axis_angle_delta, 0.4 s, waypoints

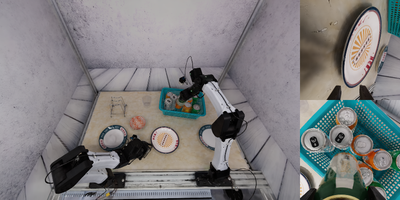R 466 -190 231, 38 24 -89, 52 -85 -1, 66. L 178 56 56, 45 -67 -59, 34 -47 81, 24. Camera -139 55 875, 67 0 -75, -1 -100 -1

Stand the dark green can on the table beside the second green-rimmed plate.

right position: 0.0 0.0 0.0; gripper: 5.3
left position: 0.1 0.7 1.6; rotation: 0.75 -0.22 0.62 2.2; gripper: 2.4
